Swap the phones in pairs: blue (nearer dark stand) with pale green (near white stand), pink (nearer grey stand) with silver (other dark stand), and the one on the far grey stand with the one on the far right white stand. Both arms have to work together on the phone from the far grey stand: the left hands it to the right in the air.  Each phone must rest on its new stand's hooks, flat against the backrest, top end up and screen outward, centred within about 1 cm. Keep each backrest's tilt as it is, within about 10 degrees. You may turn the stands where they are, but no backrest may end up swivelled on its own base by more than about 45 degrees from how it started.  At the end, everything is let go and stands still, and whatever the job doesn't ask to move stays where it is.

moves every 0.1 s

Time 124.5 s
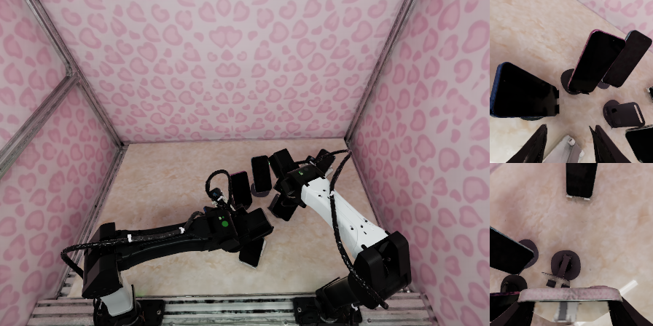C550 R538675364523585547580511441071 L486676342495567574586465537044

R478501497500521491490 L489499477504495483500
R485500495500519491490 L488498484504495485500
R490499493500516491490 L491496489504496486500
R496498493499513492490 L495495492504496489500
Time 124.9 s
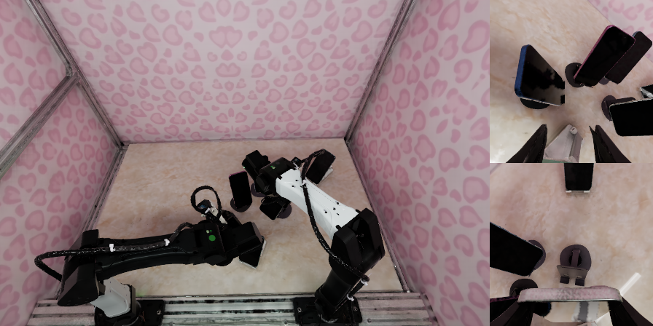C550 R528676365533584544571509430071 L482678336500566575580455539044

R498498492499510492490 L494497494504497491500
R500498493498509492490 L494498496504497492500
R499498493498507491490 L491498497504498493500
R499499493498506491490 L492495497504498493500
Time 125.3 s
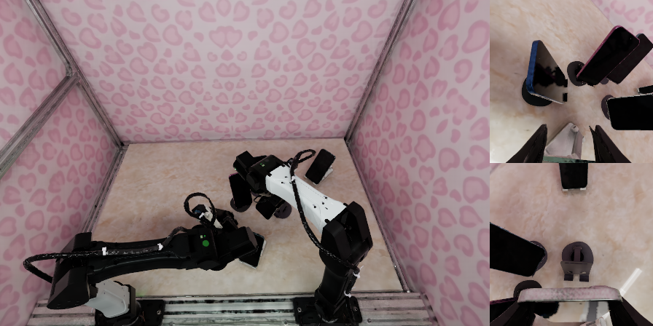C550 R525677365537583542566508425071 L480679335503565576577451540044

R500499493498505491490 L493495497505498494500
R501499493497505491490 L494495497504498494500
R501498493497504491490 L494496498504498495500
R503498493498503492490 L495496500504498496500
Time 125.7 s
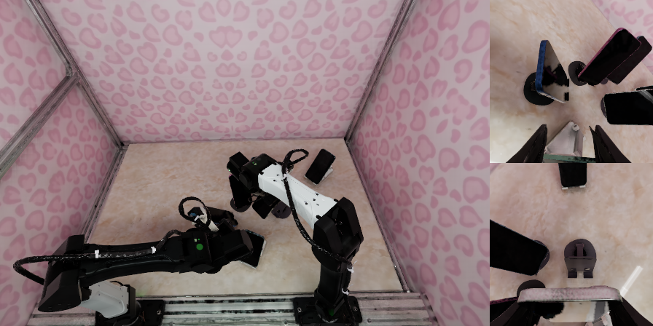C550 R522677365540583540563508423071 L478679333505565576575448540044

R506497492498502492490 L497495500504498496500
R508497493497501492490 L498494501504498497500
R509497494497501492490 L498494501504499498500
R508497494497500492490 L498494501504499498500
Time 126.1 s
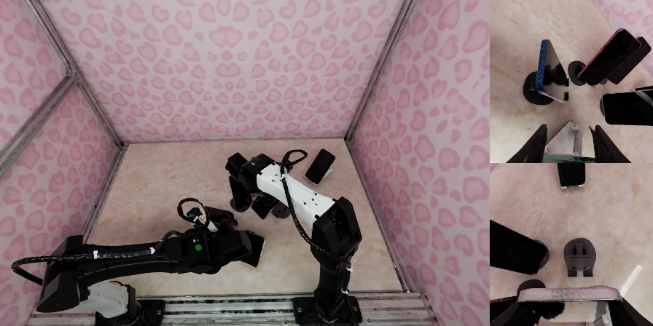C550 R522677365540582540562508422071 L478679333505564576574446540044

R508497494497500492490 L497494501504499498500
R507498494497500493490 L498495501503499499500
R506498495498500494490 L499496501
R505499496498500496490
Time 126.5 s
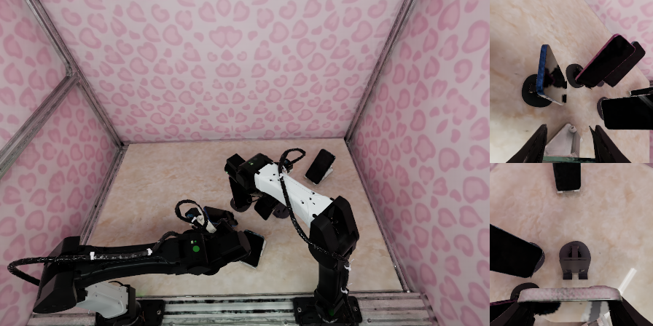C550 R523677364545581539562503422071 L478678334505562578573444539044

R503499497
hold
hold
hold
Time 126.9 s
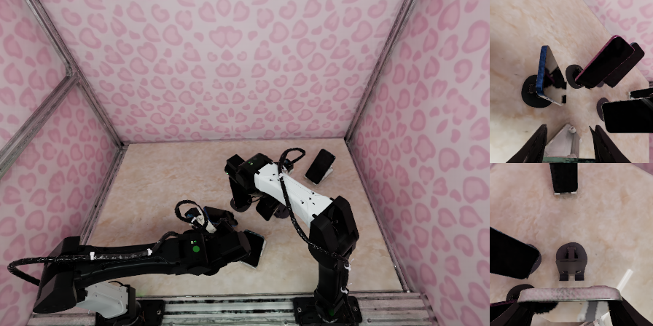C550 R524676363546580538562501422071 L478678334505562579573444539044

hold
R505500505503501499490 L497501503500499497500
R511498509505502497490 L493501507501498495500
R520494516510503495490 L488504511501497490500
R526491520514504493490 L486506513501497487500
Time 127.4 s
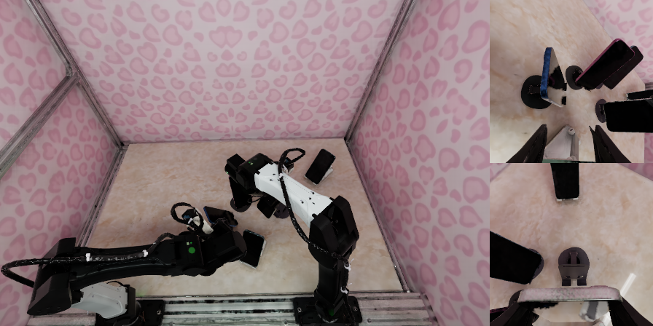C550 R526676365549577541561503421071 L475679335507560580569440539044

R529492519513504493490 L485509516501498488500
R527491517512502493490 L488510514501501489500
R521494514510500496490 L492511512500503493500
R516498512508499497490 L495510510499504496500
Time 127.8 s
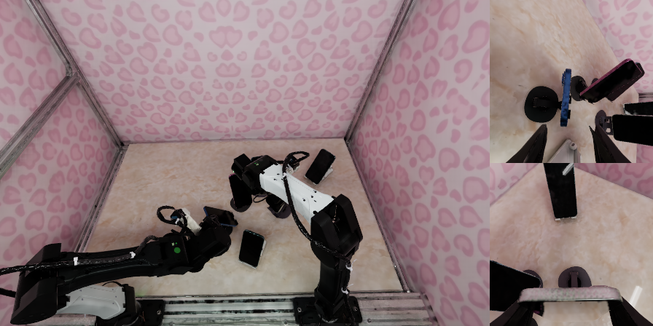C550 R533677370556570545559505419071 L468682339508557581563434540044

R511506509505498500490 L501510510498504498500
R507513506503498502490 L504514510498504500500
R505516503501498503490 L506516511497504501500
R503514502500498503490 L507518511497504502500
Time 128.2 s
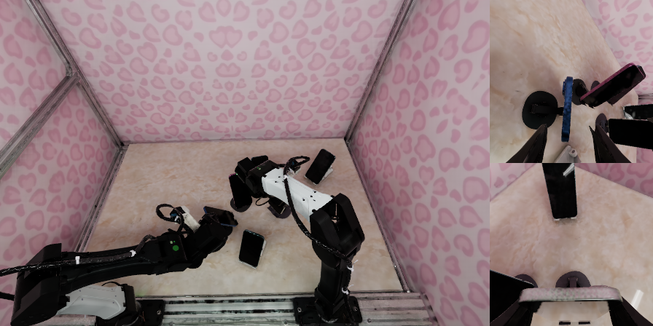C550 R535682371556569546560504420071 L467684342509557582563433540044

R501508502501498504490 L507517508497504502500
R500508501500499504490 L506515507497504501500
R500509500499499504490 L505512506497504500500
R501510499498499504490 L505512507497503500500
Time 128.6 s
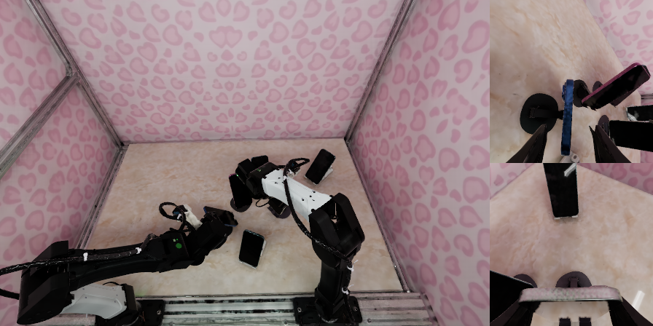C550 R535684372556569546560505421071 L467686344509557582564434539044

R501512498498499504490 L505512506497503500500
R499513497497498502490 L504511506498504502500
R497513496497497501490 L502509506499504503500
R496512497497496500490 L501508506499504504500
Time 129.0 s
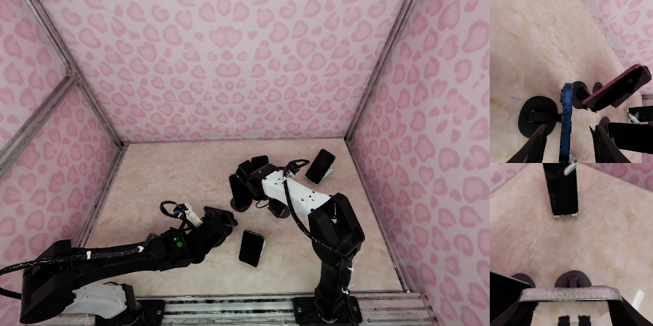C550 R535686371556569546561504421071 L468687345509557582565435538044

R498511497497497500490 L502508505499503503500
R498510498497497500490 L502509503498503502500
R499508498497498501490 L502509503498503501500
R499508498497498501490 L502508502498502501500
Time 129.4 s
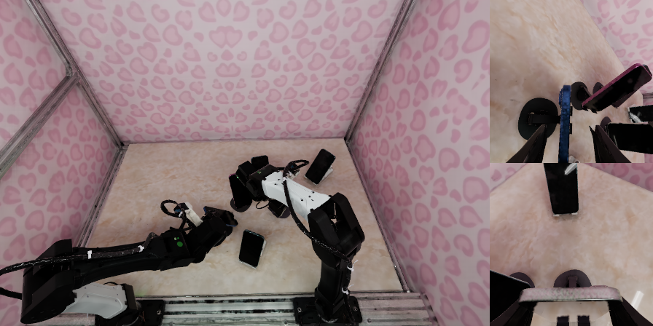C550 R535686371555569546561503421071 L467687346509556582567435537044

R499508498497498501490 L502508502498502501500
R499508498498498501490 L503507501
R499508498 L502505500
R499506498 L501503500
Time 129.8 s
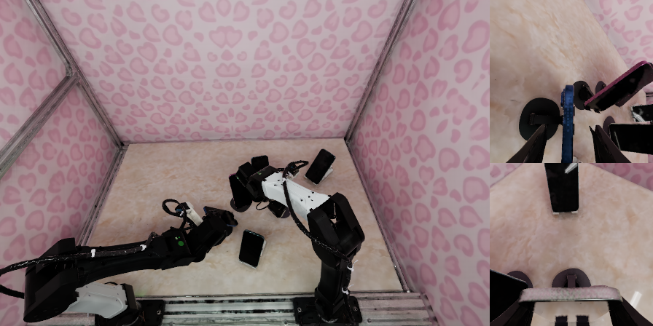C550 R535687371555569546563502422071 L468689346509558581568437537044

R499503499
R499503499
R499503498
R499503498
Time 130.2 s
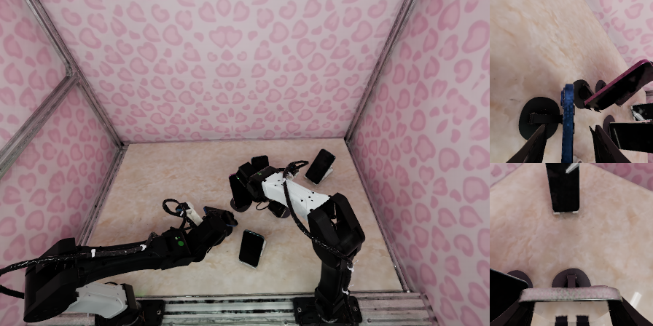C550 R535687371555569547563502423071 L468689346510558581568436537044

R499503499
R499503499
R499503499
R499503499499501501520 L500500500500500500493
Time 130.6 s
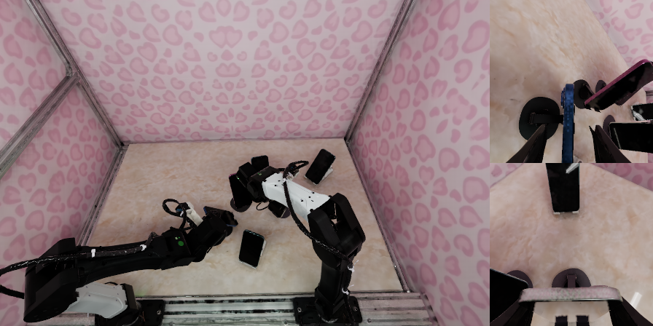C550 R534688371555570547563502423074 L468689346510558581568436537043

R499503499499501501520 L500500500500500500493
R500502499499501501514 L500500500500500500486
L500500500500500500486
R501498501 L500500500500500500486
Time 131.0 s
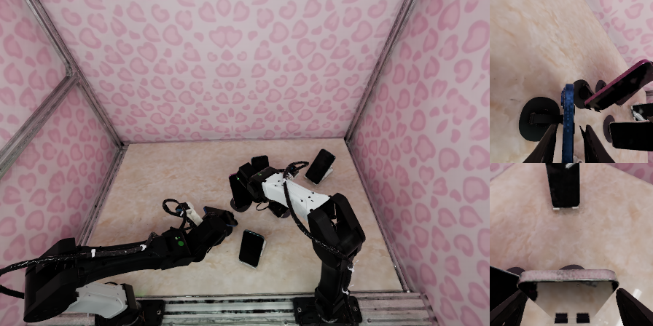C550 R534689370553571546563503422090 L468689346510558581568436537024

R501498501 L500500500500500500486
R501498501 L500500500500500500487
R501497502 L500500500500500500490
R501496502 L500500500500500500493
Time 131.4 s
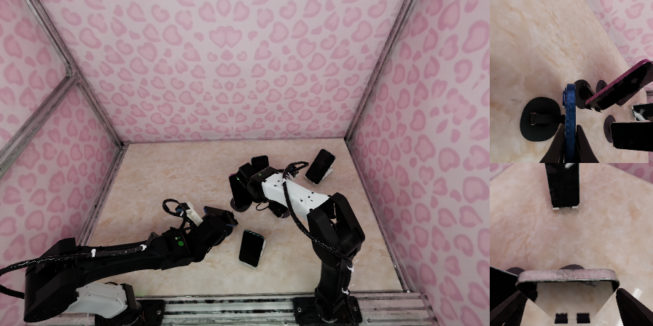C550 R534689370553571545563503422090 L468689346510558581568437537008

R500497502 L500499500500500500494
R500496501 L500499500500500500495
R500497501 L500499500500500500495
R501497501 L503494502499500501493
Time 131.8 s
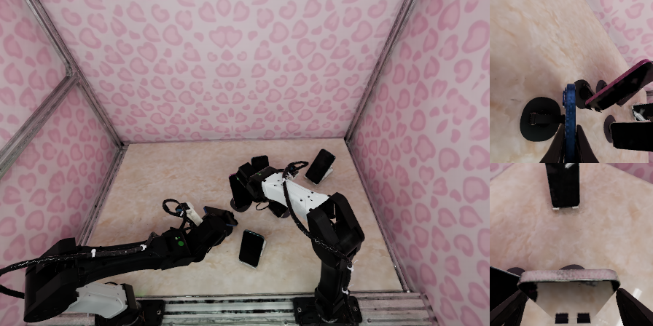C550 R534689371553571545563502422090 L468689346510558581568437537008

R501497501 L505490504
R501498501 L505484505498500503493
R501498501 L506478505497501503493
L505472504498501502493
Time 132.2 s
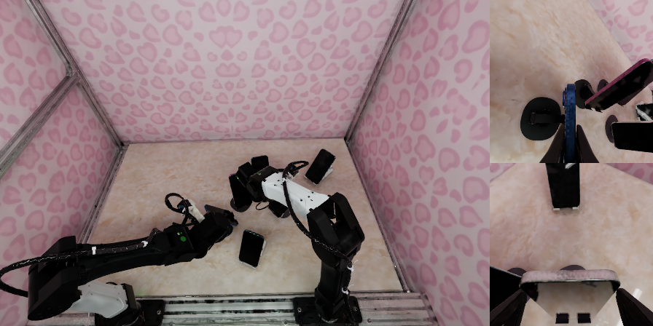C550 R534688371554571546563503422090 L469687347508561579570440539008

L503468503
L501468502500501502493
L500467501
L501463500502502500493
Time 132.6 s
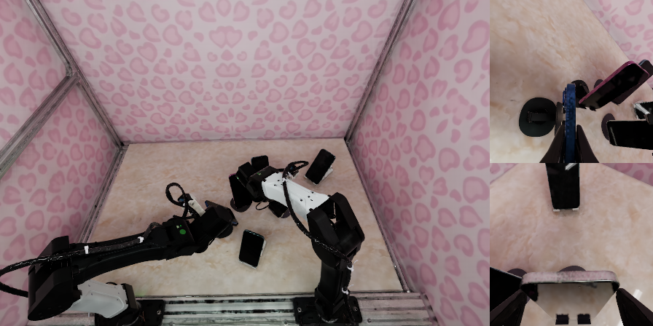C550 R534688371554571546563503422090 L470681348507563577573444539008

L502460499503503497493
R497496497499499499500 L502462498504507495493
R495493495498498498500 L503464497505510493493
R494490493498498498500 L503468495506515493493
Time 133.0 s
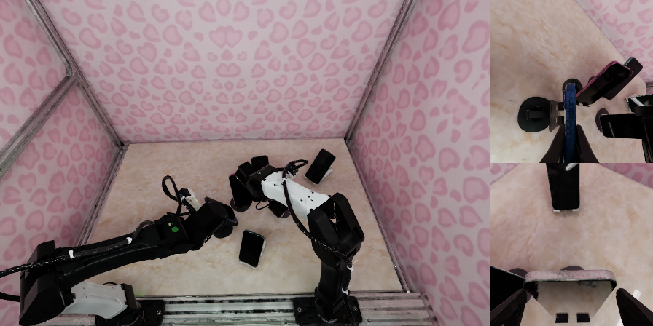C550 R533687371554571546563502423090 L470674347513562577575443534008

R492490491497498498500 L502474493506519494493
R493491490497499498500 L502480491507524496493
R493491489 L503479492508527497493
R491489483498498499500 L506477493509529497493
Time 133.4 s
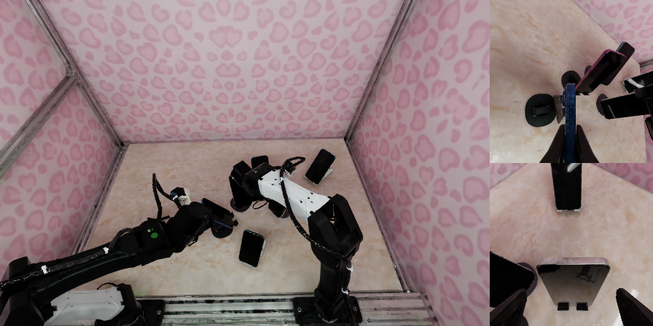C550 R530683369554571546565501424090 L466674344527562573581443518008

R489486477498497500500 L508476494510530496493
R484486469498495502500 L510476495510530496493
R480484463499495505500 L510477494510529496493
R484485468500496506500 L513476495510524495493
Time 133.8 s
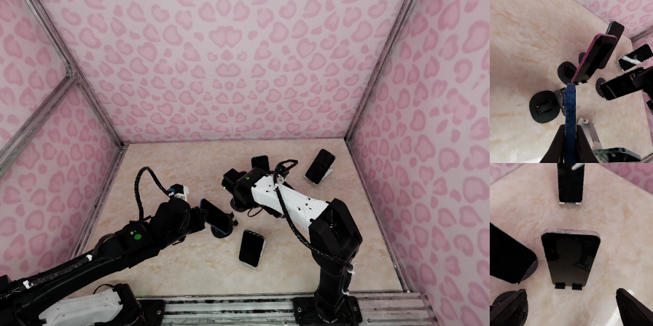C550 R524679361551571549570500428090 L464674342543562566584445497008

R484488465500496506500 L513475496510523494493
R483492462498495506500 L513475497510522494493
R481494459497493505500 L511474498510522494493
R481494455495492505500 L511474497511522493493
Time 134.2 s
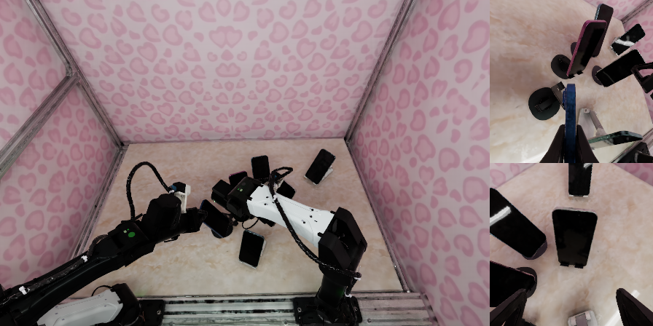C550 R516675352543571555576505435090 L464674341553562558582447482008

R484495454494492504500 L511474496511523493493
R485495452492492503500 L510475496511523494493
R492498463493495502500 L511474497511518493493
R491499464493495502500 L511475496511519493493
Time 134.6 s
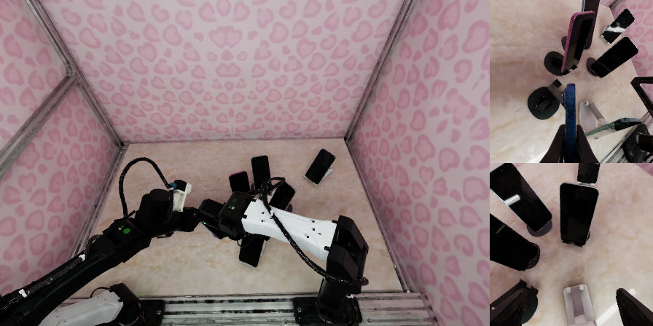C550 R510673341537573558582504443090 L463674341561560551579447468008

R488497462493494503500 L510477495510520494493
R485496459493493504500 L508478496510521494493
R481498455493492505500 L508481495510525495493
R483503456493493504500 L508483493510529496493
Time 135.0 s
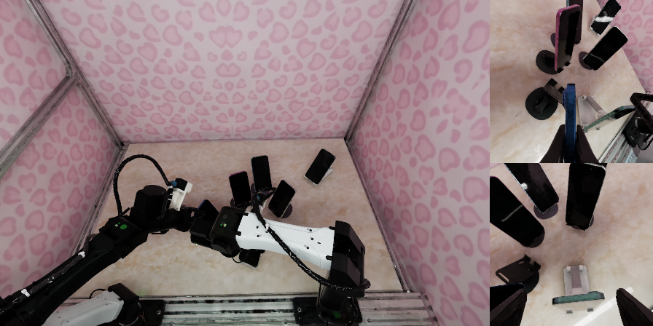C550 R503672330529575559587504452090 L462674341569559543572448454008

R491504467493496503500 L509482493509524495493
R494513470493497502500 L510478492510525495493
R495522470493497501500 L511474492511526494493
R496526471493497500500 L509474495511523494493
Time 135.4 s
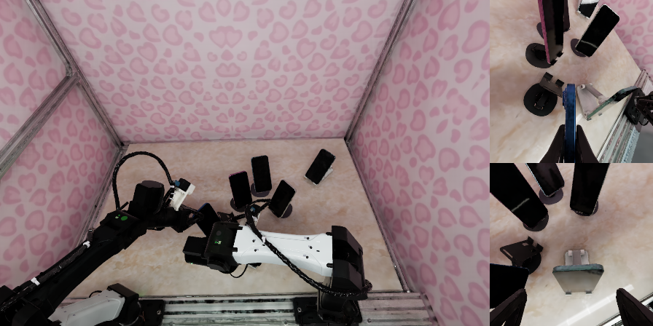C550 R499675322525577559590504457090 L461676340575559530563450441008

R495531472493497499500 L507478494510525494493
R496530477493498500500 L505480491510527495493
R499527482493500499500 L505480492509524494493
R501521487494500499500 L504482490509526495493
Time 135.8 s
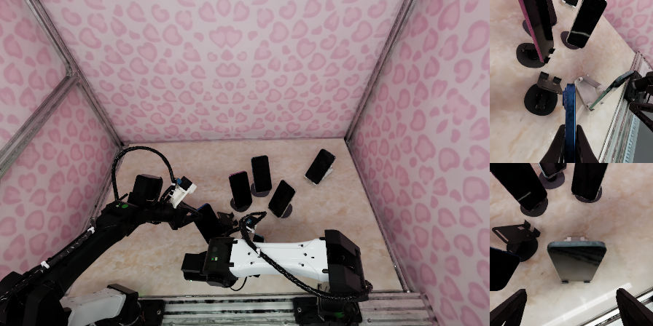C550 R497680317522578559592504460090 L460676341579559519552454428008

R502515490495501499500 L502483488509528495493
R503512492495501499500 L499485489508530495493
R504511491495501498500 L498486487507530495493
R505511492495501498500 L500486485506526494493
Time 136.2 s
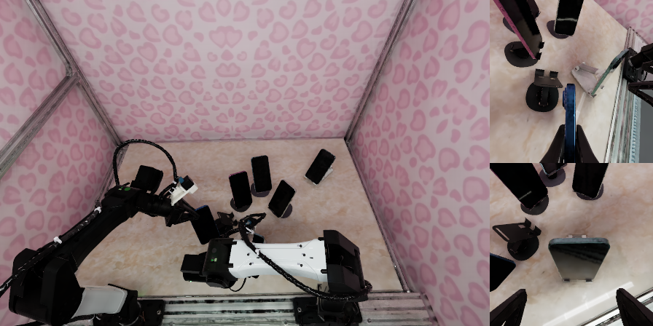C550 R496681317522578558592504460090 L457677341579561503535459416008

R505510492495501497500 L501485483505523493493
R504509493496500498500 L500484483504521493493
R503506495497500498500 L500484486503518493493
R502503497 L501484488502516493493
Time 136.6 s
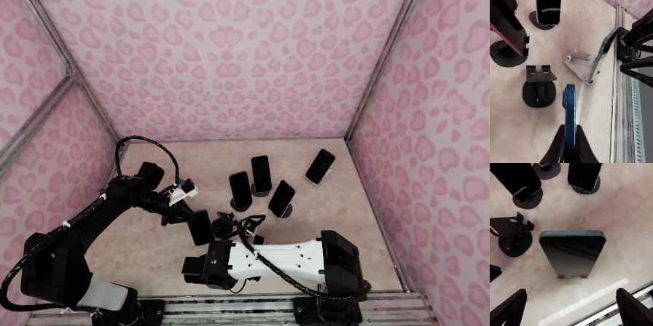C550 R497684315523580555591501460090 L455678339577563492520464409008

L501485487501515493493
L503484489499511492493
L504483490498507492493
L506482491498504492493
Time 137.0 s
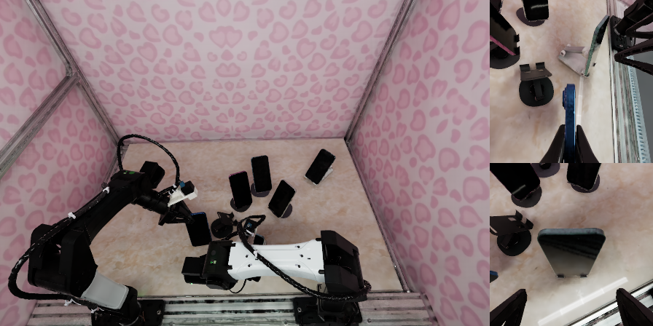C550 R497684315524580555591501459090 L454679338576564485511466407008

L507482492497502492493
L507482494497501492493
L507481495497501492493
L507483495497500492493
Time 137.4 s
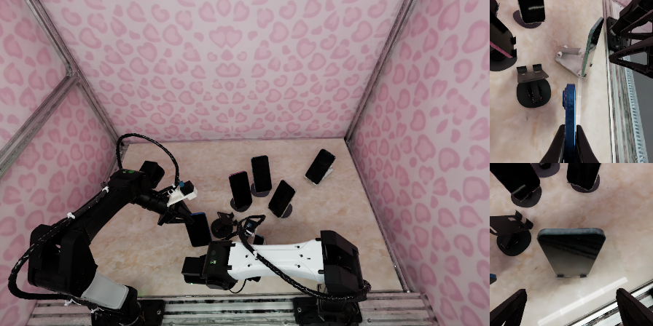C550 R497684315524580555591501459090 L454677337577562484509465407008

L506487496498500493493
L504492497498500495493
L503495498
L501497499
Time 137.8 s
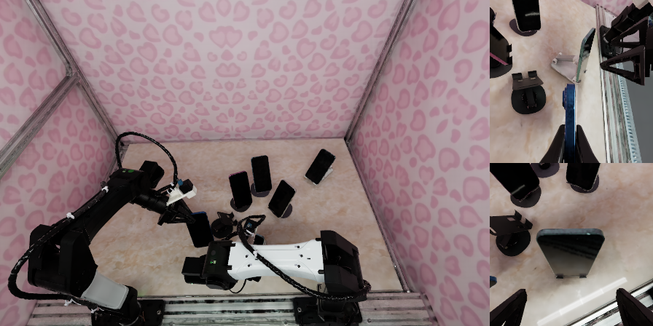C550 R498684315524580555591500459090 L456675337580558482507462408008

hold
hold
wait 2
R501498508504500500500
R503496515507501499500
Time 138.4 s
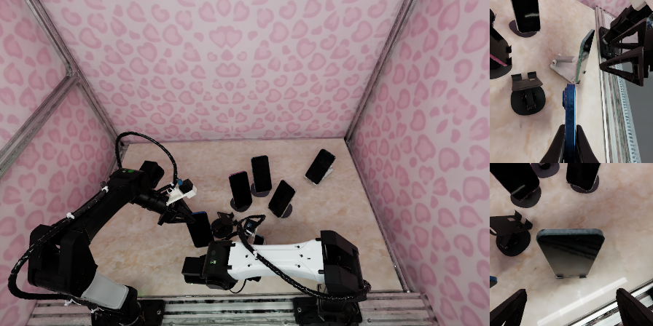C550 R498684315524580555591500460090 L456674336580557482507462408008

R506496524512501498500
R508496530515502498500
R509501528513502499500
R508505522509502500500
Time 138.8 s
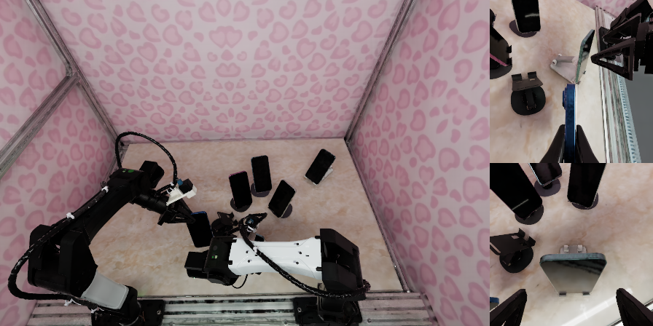C550 R500683321527574562590503457090 L456674336580557482507462408008

R505507516506501501500
R503507513504500502500
R503506512503499502500
R504506513503499502500
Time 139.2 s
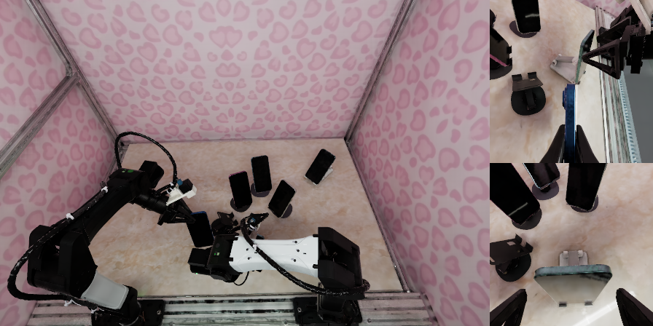C550 R501686324528573563590503456090 L456674336580557483507463408008

R504505513503499503500
R504503513503499503500
R502500510503498503500
R502500507502497501500
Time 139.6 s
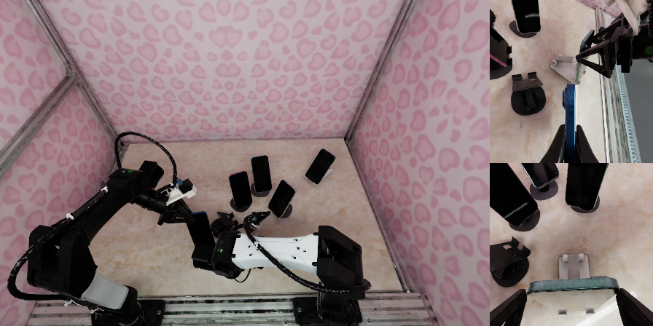C550 R502689326528573562590504456090 L456674336580557483507463408008

R502502505501497500500
R504504504500497498500
R505506503500497498500
R504505503500497498500
